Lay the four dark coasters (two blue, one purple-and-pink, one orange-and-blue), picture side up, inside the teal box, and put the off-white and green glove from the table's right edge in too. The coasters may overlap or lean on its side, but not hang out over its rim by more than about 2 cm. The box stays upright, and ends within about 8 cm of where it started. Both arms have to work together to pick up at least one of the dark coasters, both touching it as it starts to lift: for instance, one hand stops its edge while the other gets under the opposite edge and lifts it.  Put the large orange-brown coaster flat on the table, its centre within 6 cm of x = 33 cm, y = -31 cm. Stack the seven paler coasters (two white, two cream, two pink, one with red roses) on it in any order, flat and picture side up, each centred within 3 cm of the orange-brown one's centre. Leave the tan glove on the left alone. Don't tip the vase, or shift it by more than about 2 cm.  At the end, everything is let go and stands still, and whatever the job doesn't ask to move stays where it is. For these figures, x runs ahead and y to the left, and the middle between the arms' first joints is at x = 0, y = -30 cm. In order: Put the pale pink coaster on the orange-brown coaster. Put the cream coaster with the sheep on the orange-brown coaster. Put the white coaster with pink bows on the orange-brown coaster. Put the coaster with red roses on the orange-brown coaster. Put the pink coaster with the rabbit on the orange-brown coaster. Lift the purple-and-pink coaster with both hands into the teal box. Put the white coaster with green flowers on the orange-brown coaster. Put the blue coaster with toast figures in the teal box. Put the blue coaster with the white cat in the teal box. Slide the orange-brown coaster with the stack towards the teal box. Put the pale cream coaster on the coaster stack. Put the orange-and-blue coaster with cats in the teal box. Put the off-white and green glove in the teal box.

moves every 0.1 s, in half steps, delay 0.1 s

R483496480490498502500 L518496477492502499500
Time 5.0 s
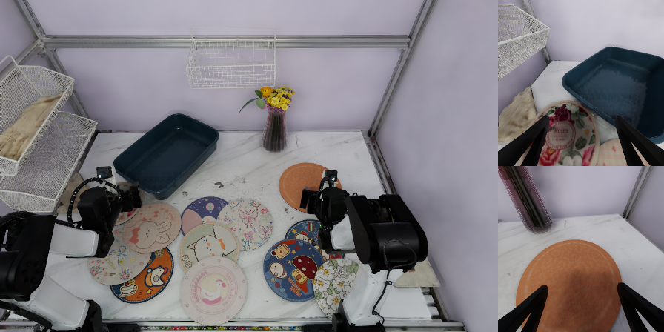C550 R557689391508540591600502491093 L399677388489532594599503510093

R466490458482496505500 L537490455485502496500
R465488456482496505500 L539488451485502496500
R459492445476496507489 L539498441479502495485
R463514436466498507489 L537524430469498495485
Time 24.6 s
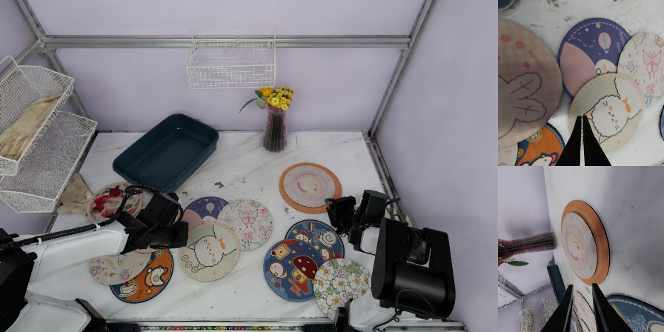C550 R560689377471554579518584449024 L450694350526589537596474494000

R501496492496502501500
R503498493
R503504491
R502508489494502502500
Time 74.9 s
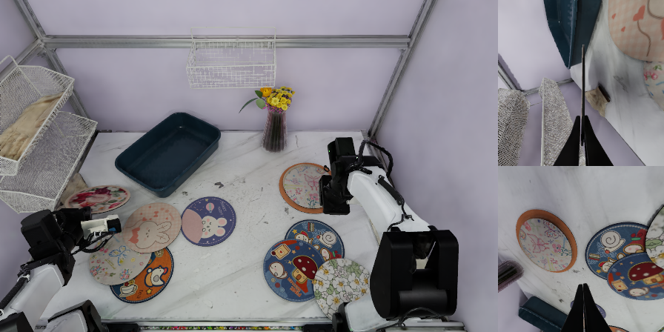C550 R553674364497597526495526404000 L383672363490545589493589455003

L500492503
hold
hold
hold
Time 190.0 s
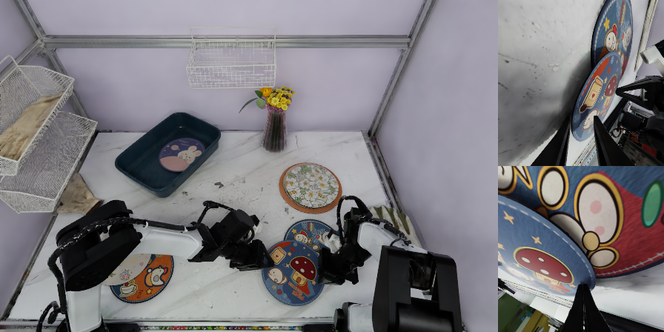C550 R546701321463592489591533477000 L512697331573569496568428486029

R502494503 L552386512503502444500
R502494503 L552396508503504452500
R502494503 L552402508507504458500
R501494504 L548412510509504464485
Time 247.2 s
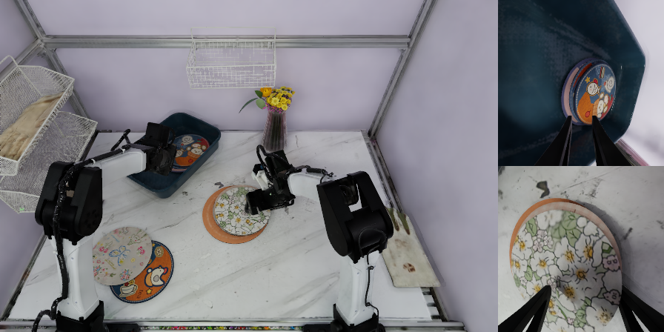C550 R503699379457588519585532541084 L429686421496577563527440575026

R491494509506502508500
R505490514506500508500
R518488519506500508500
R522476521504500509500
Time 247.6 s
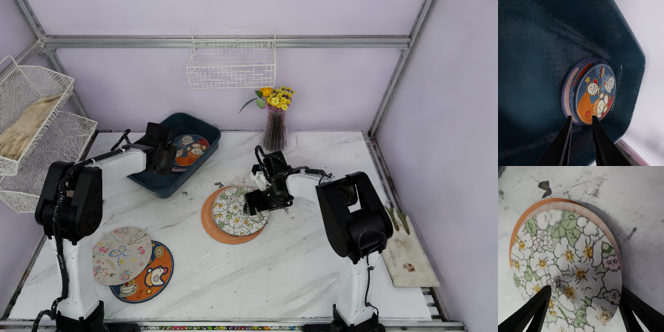C550 R503698379457588519585533541084 L429686421496577563527440575026

R526464523505500507500
R525428529508500504500
R520394532511500505500
R508400533515498507500
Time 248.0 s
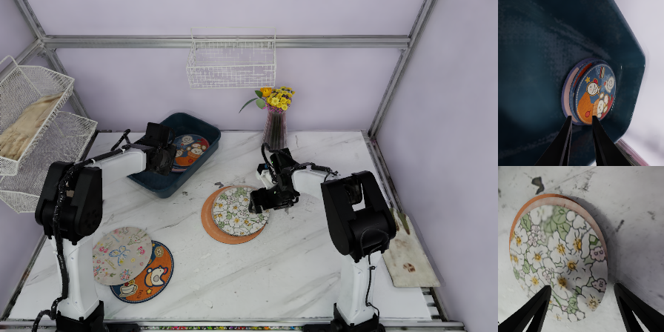C550 R508695379457589514585535539084 L429686421496577563527440575026

R502424528517498507500
R501460516513498505500
R501478516511500505500
R499478520511500505500
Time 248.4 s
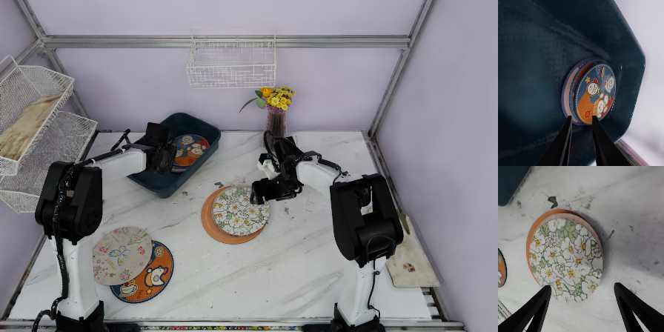C550 R508688380456589515585535540084 L429686421496577563527440575026

R499478523513500505500
R499478523513500505500
R499478523513500505500
R497482517511500505500
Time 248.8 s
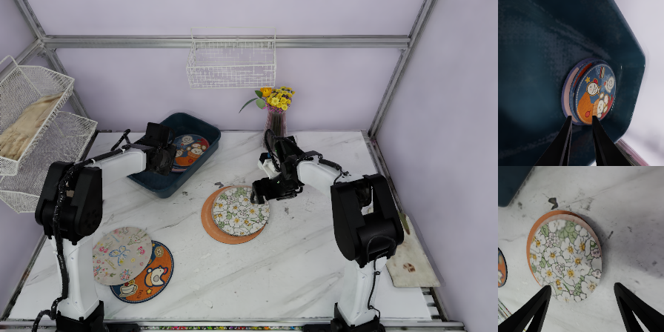C550 R509686382455587518584535541084 L429686421496577563527440575026

R497490509507500503500
R498498504
hold
R500504497
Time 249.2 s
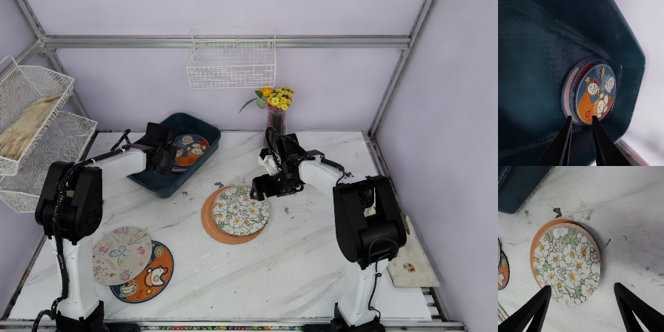C550 R508684384454586521584535542084 L429686421496577563527440575026

R500504497
R500504497
R500504497
R500504497
R500504497
R500504497
R500504497
R473498489500500497500 L506486474497504500500
R446494482502500496500 L512470448493508500500
R447492483504502495500 L513466445493508500500
R437490483507502495486 L511448436494512499500
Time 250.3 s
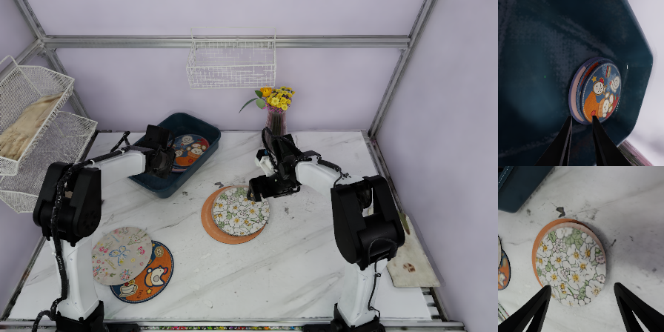C550 R502684381454586520583534545084 L428687416496580560528443578026

R439490489510508493486 L510444427496514498500
R432490489511508492492 L511454407492516499500
R447490493510508493500 L512466426493514500500
R446492496510510493485 L510470427493514500500
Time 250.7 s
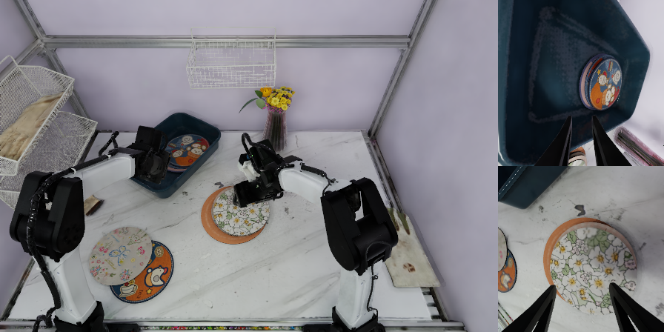C550 R490684376456587521583531547070 L427680405499581558530445578026

R442492501513512494486 L506478421490516500500
R430490500514512492492 L500482402487518499500
R437490505512508496500 L501478424490516500500
R437494507512510496485 L497480426493516500500
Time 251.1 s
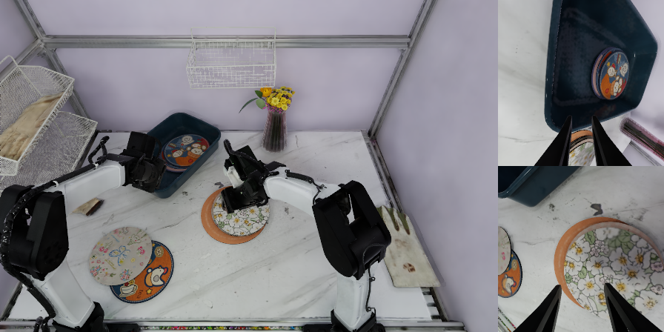C550 R480682372457587524583527548056 L426678394502584554534448578026

R437506507511512495486 L491486421490516500500
R427514504510512490493 L483494402488516501500
R436512503510508493500 L486490424490512500500
R436510503510508493485 L483490427492514499500
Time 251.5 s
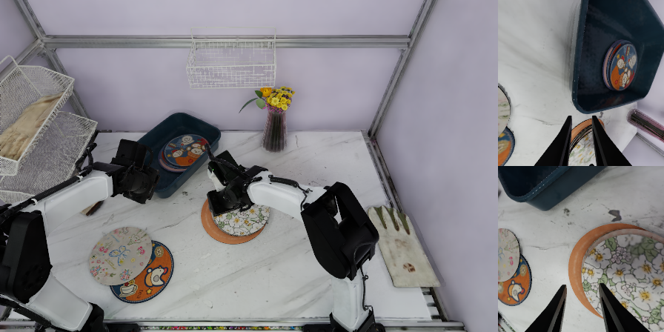C550 R469683369459587527584524549042 L424676382505586551538451579026

R437510505511512492485 L481496423490514500500
R425512504513512491492 L474504406487516499500
R441514500510510493500 L482498425490514500500
R441518495509510491486 L483502427490516500500
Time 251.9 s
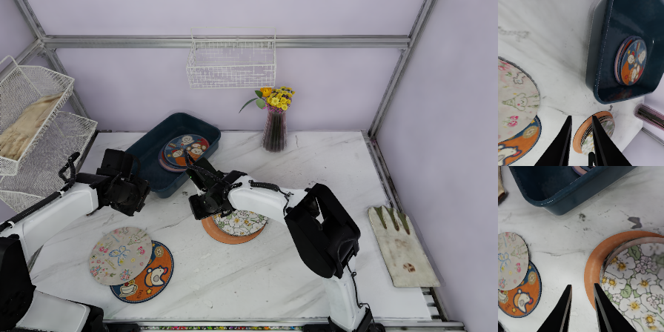C550 R458683367460586531584520550028 L420676371508588547541454579026

R443520498509512491486 L480506422488516501500
R428520501513512491492 L472512407486516500500
R444520497510510490500 L479506424490514500500
R445522492509508489485 L480510426490516500505
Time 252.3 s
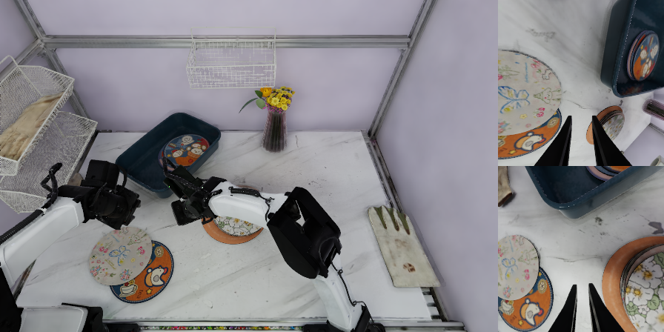C550 R447684365462586535585517550014 L415677361509590543544457579026

R445524494509510489486 L477518421487518499505
R432526496512510489500 L469522410484518499500
R448528495510510490500 L479516427489516498500
R449534489509510489500 L482518429489520498500
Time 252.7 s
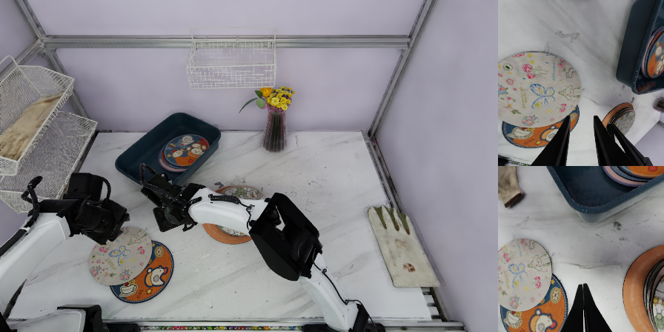C550 R436686362464585538585513551000 L409679351511592539547461579030

R449536494509510489500 L480524426489522498500
R433536495512510489500 L469530414486520498500
R454534493509510489500 L481522430489518498500
R458544488508510487500 L483526434489522498500
